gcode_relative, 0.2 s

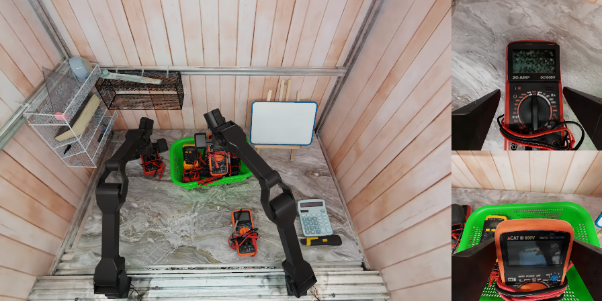R 494 -29 215, 63 18 -76, 16 -98 -10, 76. L 561 310 49, 37 20 -91, 37 -93 -5, 86. Camera -116 -59 907, 63 -1 -78, -1 -100 0

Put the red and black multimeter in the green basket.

T1 G91 G1 X2.8 Y1.8 Z-10.6 A-0.2 B0.7 C0.3 S36.1
T2 G91 G1 X0.1 Y-0.3 Z-3.8
